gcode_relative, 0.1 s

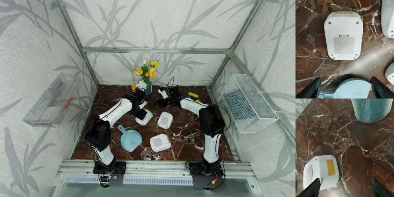R 454 -18 108, 37 67 -65, 60 -70 -38, 79. L 321 131 132, 19 -13 -97, -53 -85 1, 79. Camera -131 60 892, 62 1 -78, 1 -100 0

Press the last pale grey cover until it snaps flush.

T1 G91 G1 X0.0 Y0.0 Z0.0 A0.0 B0.0 C0.0 S79.7
T2 G91 G1 X0.0 Y0.0 Z0.0 A0.1 B0.1 C0.0 S79.8
